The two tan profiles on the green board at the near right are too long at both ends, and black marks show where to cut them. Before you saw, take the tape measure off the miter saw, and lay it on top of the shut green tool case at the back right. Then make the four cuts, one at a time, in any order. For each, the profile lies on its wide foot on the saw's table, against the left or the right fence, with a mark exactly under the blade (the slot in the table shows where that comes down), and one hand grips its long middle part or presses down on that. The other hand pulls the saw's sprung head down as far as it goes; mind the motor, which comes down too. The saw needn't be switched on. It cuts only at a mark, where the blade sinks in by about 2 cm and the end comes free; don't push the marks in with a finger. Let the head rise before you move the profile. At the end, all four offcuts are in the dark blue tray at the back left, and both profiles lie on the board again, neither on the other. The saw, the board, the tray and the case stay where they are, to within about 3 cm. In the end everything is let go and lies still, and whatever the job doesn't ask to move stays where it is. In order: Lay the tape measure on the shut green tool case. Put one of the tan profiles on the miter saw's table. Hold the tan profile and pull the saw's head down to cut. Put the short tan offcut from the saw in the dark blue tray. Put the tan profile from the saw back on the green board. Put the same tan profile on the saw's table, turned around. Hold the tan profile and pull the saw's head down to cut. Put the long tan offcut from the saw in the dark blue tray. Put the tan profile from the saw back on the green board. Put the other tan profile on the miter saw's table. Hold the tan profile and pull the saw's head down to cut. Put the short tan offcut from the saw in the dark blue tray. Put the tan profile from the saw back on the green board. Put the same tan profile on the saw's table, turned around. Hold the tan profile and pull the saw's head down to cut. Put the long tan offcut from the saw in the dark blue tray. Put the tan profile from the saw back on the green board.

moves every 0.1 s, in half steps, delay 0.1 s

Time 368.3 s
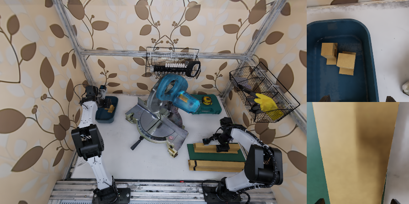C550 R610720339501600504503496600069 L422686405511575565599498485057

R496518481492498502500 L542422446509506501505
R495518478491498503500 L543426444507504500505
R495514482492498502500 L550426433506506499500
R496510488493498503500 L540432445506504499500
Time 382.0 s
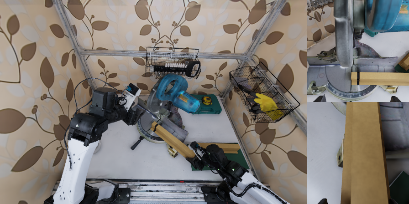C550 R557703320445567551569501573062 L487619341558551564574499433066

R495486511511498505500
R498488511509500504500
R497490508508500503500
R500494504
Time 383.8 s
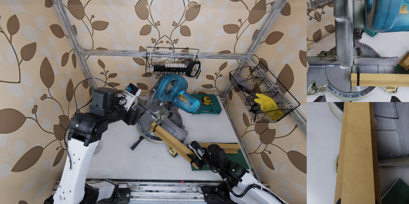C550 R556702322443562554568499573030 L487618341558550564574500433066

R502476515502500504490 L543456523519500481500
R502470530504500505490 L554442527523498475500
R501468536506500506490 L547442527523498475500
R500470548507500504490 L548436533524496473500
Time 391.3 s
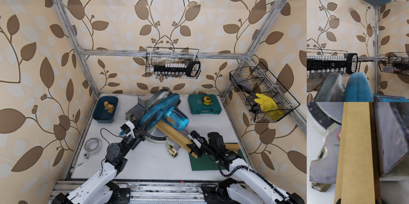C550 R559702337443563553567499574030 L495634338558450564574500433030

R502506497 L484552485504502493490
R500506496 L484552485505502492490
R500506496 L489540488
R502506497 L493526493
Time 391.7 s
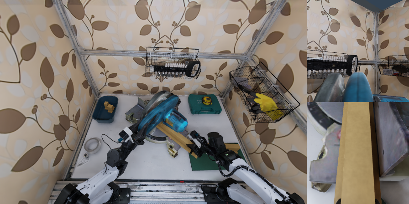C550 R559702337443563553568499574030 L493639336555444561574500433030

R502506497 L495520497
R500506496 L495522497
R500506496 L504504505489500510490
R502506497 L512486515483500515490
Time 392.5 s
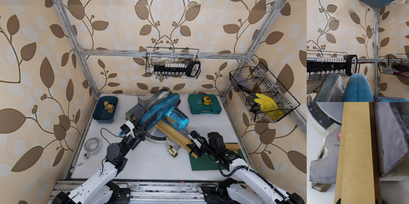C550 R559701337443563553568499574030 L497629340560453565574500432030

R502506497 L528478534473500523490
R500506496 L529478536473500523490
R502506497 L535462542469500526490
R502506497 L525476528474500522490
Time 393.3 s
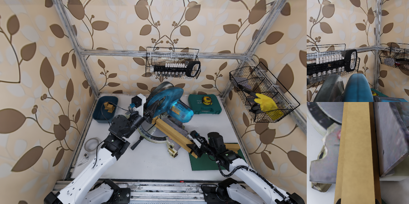C550 R559701337443563553568499574030 L507611350565475571574500432031

R502504497 L527494532474500522490
R501504498 L531492537473500523490
L540480545470500528490
L527498532474500522490
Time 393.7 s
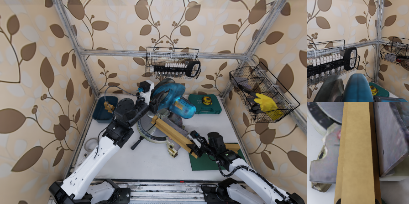C550 R559701337443563553568499574030 L514603358567489573574499432031

L525502528476500523490
L527500532476500523490
L529500533476500523490
L522508526477500521490
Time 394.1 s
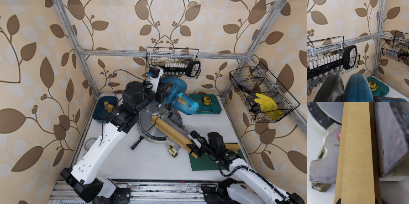C550 R559701337443563553568499574030 L519598363567498574574499433031

L510518514482500517490
L506522506483500515490
L502524501486500510524
L501524503489500510524
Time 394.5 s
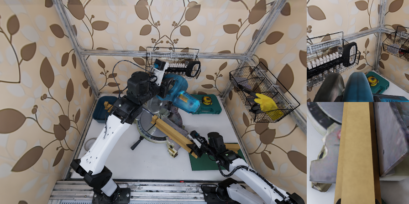C550 R559702337443563553568499574030 L521596366567507574574500433036

L500520500491500506517
L493504496
L493502496
L493500496
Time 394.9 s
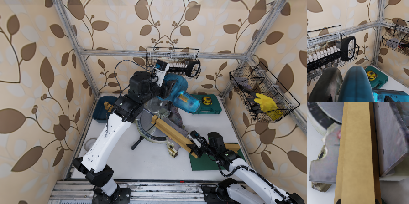C550 R559702337443563553568499574030 L522599366568511573573499432053

R503496495 L473500476
R505492492501500503490 L454498454
R505494492 L455498455
R506488487 L443480440507498497500
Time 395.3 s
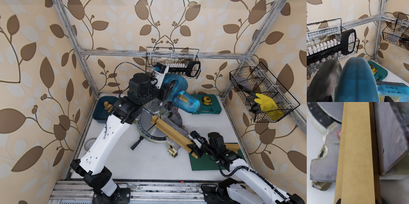C550 R559702336443563553568499574030 L520603365567516573574499432053

R507480485504500505490 L437466431510500495500
R508476484506500506490 L434472429509500494500
R503476481506500506490 L428480427507502497500
R495472482507500507490 L428494430503504499500
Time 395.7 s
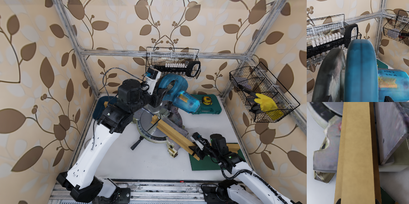C550 R562701333444565552568500573030 L510602355566515574575499433053

R491470485509498508490 L436508437501506503500
R488466485509500508490 L441528448495510508500
R484464485509498508490 L449542458490514512500
R480464487510498511490 L453548465488514516500
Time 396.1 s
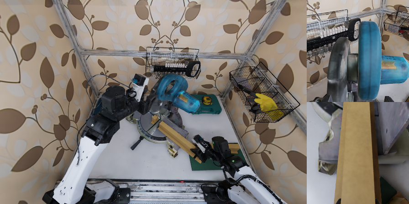C550 R563701329445565552569499572030 L500605349566519573575499433053

R480464494510498511490 L473538468491514511500
R482466503511498512490 L483532468492516509508
R480464509511498512490 L484526469495514508508
R480462513513498513490 L480520473496512507500
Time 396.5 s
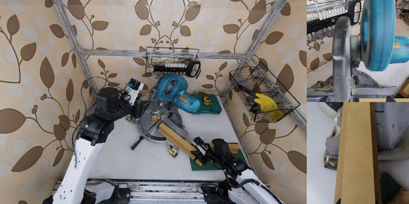C550 R563701326446566552569499573030 L494612348567529569572499431059

R480462513513498513490 L483518475497512505500
R480462513513498513490 L486514474500510504500
R481462514514498511490 L490510475500510504500
R484464514514498511490 L492506476501508503500
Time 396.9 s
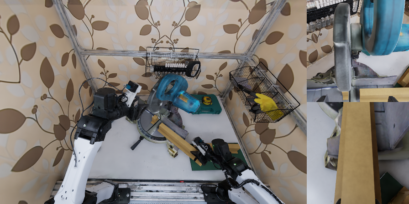C550 R562701326445566551569501572030 L491618347567535565570498429061

R488466516513498509490 L489502476501508503500
R489466517513498509490 L490502479502508501500
R489468517513498509490 L491498480502506501500
R489468517513498509490 L496494481504506500500
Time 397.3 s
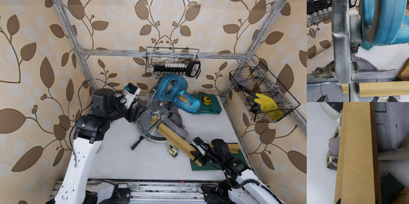C550 R562701326445566551569501572030 L489620346567539563569498427061

R490470515513498509490 L499490483506506499500
R491472513512498508490 L498488485506504499500
R494480510509498504490 L500486486507504497500
R497488505 L500486486507502497500
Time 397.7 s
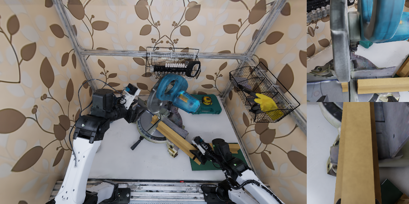C550 R560698327442561554568500573030 L489620346568539562568499427061

R500492504 L499486487507502497500
R501496503 L499488490505502496500
R500496500 L499492497
L501498503
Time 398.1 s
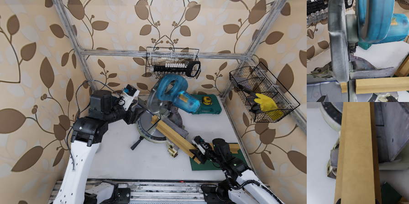C550 R560698327442561554568500573030 L489619343569537562567499426061

R502496501 L501500506
L502500504
hold
L501502503
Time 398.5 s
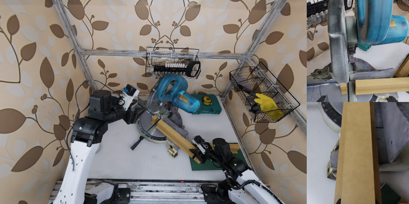C550 R560697328442560555568499573030 L489618344569536562567500426061

R503504499
R503504499 L501504503
R501504498
R501504498
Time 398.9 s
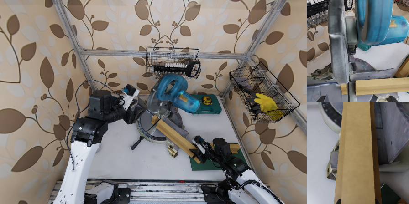C550 R560697328442560555568499573030 L489618344569536562567500426061

R501504498
R503504499
R497506491497502498490 L499520509497498501500
R492510483 L499540516496496500500
R486514474 L497564524493494500508
R483518470494504498490 L493566526497492498508
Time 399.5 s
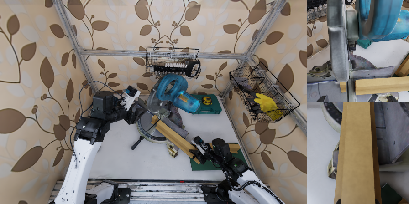C550 R558696326441560554566498575030 L490627346569540560567496426064

R488526471491506496490 L490558527500490496500
R499534480489510495490 L491552530503488495506
R508536491489512495490 L491550532505488496506
R514532497492512495490 L490548534505488496500
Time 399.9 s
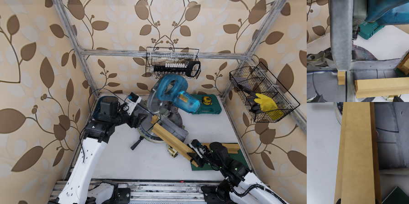C550 R555696322440560553565498576030 L489641350567544560569491428074

R513528499493510496490 L489550536505488496505
R508526498495506497490 L489552536503488495505
R507524497494506498490 L489550536503488495500
R505520496494504498490 L491552537502488497506
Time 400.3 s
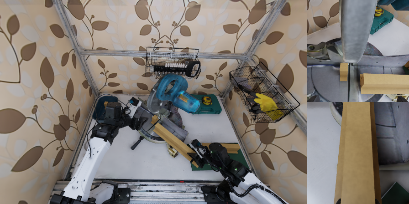C550 R557698322443562553567499574030 L489654354565545561572488432078

R503510499 L490556541502488497506
L492560542499488497500
L491566544499488497506
L491564544499488497506
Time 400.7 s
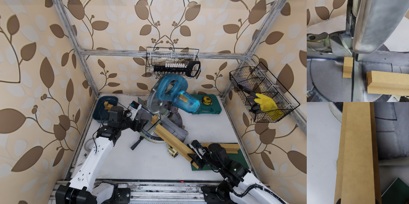C550 R557699322444563553568500573030 L488665358564546562574485435085

L490558541502488497500
L490536534502490497500
L492524531504490498506
L493518529504492498506
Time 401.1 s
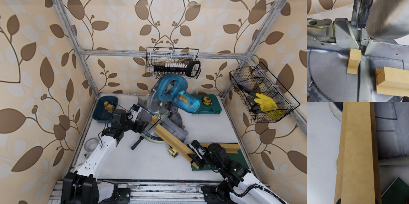C550 R557700322444563553568500573030 L488676363562548562576482438091

L494524525503492499500
L491528521500492500500
L491522518500492500500
L492514516501494498500
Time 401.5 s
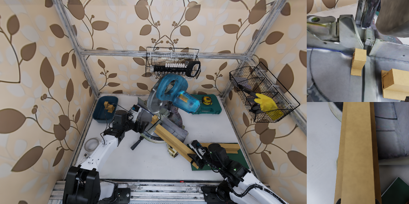C550 R557700322444563553568500573030 L488681365561548563577482439094

L492512516501494498500
L493514515500494500500
L494516513
L492516512
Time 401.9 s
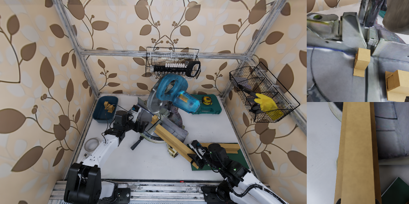C550 R557700322444563553568500573030 L487683367561547564578481440094

L494510510
L493506507
L494500506
L494500506
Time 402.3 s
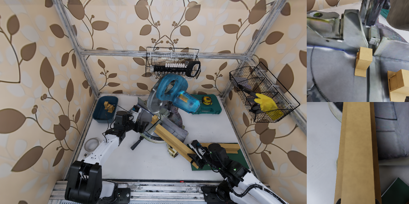C550 R557700322444563553568500573030 L487684367560547564578481440094

L494502506
L492502505
L495502504
L496502502
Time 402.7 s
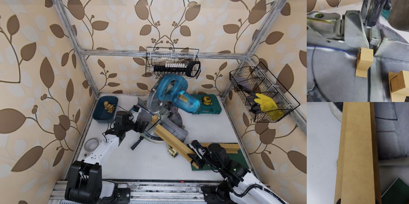C550 R557699322443563553568500573030 L487684368560547565579481441094

hold
hold
hold
hold
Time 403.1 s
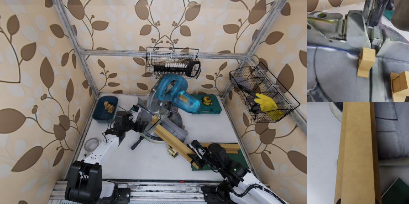C550 R557700322443563553568500573030 L487685368559548565579481442094

R500504500
R500508500
R500518500
R500524500499500497490
R499516502501500498535
R499506502501500498535
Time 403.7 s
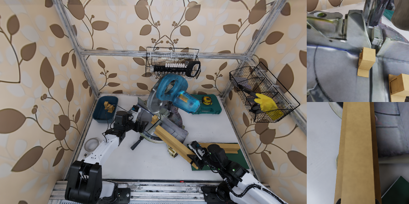C550 R556701322443562554568499573038 L487685368559548565579481442094

R504508498499500497526
R510524488491500492500
R512532484488500490500
R515536484486502489500
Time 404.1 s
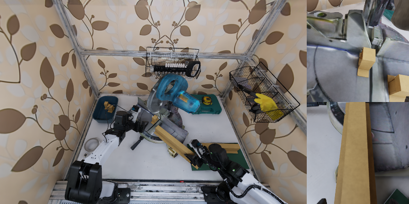C550 R555698324440556557568498573064 L487685368559548565579481442094

R516538482484502488500 L511516512
R515536484486502489500 L525532523
R514532485488502490500 L539550535
R512526489491502492500 L550556541
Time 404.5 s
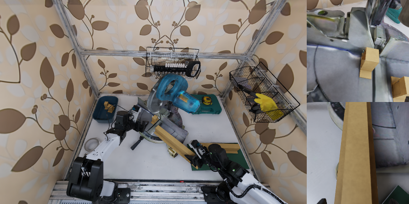C550 R556700323441559555568499573064 L488690371559549564580480443094

R507518493493502493500 L554550546
R505510496 L538524536508498498500
R498502503494500494500 L540514545509496497500
R493496507494500491500 L545508555512496496500
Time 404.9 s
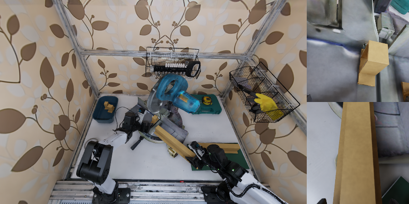C550 R557703322444564553568499573064 L495701375558551563580480443094

R491490511494500491500 L548510555509498497500
R484478518488500485500 L546506554508498498500
R479476525481502478500 L544496554511498498500
R473476528474502469500 L538490548511500498500
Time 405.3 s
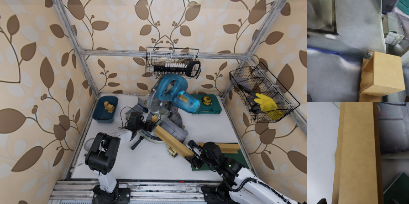C550 R556704323449572547568499573064 L500706381558551563580480443094

R476482527471502467500 L531494537508500498500
R480488523469504466500 L519492519504500498460
R483488522469504466500 L514492511503500499460
R479494522468504465500 L512490508503500499460
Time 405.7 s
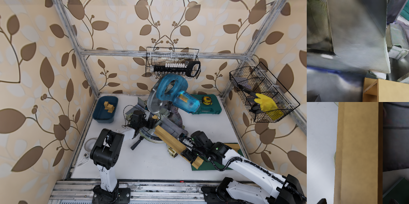C550 R550703328463587534567499575064 L503707386558549565580481443065

R477498521465504461500 L512488508503500499460
R471502527465504461500 L512488508503500499461
R466506531464504460500 L512488508503500499481
R463510536464504460500 L510490506503502499482
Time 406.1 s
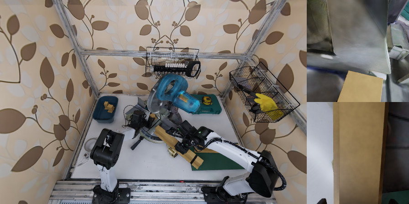C550 R543703334481596518566499575064 L504707386558549565580481443027

R460514536462504459500 L507492504503502499482
R480508516472504470500 L504492505503502499482
R504502493481504478500 L487480501
R523494475487504487500 L468466498
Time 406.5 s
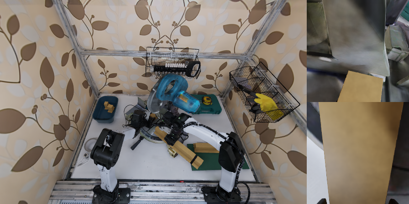C550 R534706343496600505566499575064 L504706386558549565580481443027

R515488484494502491500 L444452495
R507488493 L425436490
R503488495 L415424488
R501490498 L441444484
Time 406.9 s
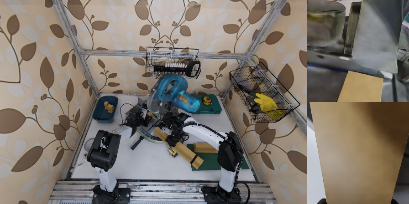C550 R537705340500600501567499574064 L495700387557548567581481445026

R501494498 L444462488500506500490
L438472493497508501490
L420468499497506501490
L436468499
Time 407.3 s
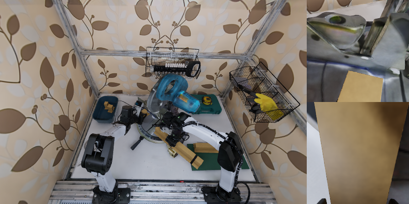C550 R537705340501600500567499574064 L485696389557548567581480445026

L442470498502508501490
L442472501500510500490
L428470508500508500490
L439480506
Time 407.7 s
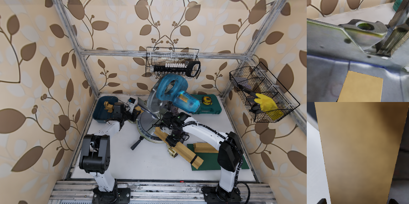C550 R537705340501600500567499574064 L477691392557547567581481445026

L441500503494504501490
L441514500490504501490
L426512507487502501490
L437508502490502501490
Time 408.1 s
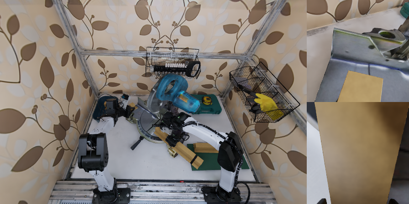C550 R537705340501600500567499574064 L466688396555547568582482446026

L436508499489498502490
L437514498485496505490
L421516504482490505490
L436516499485492505490
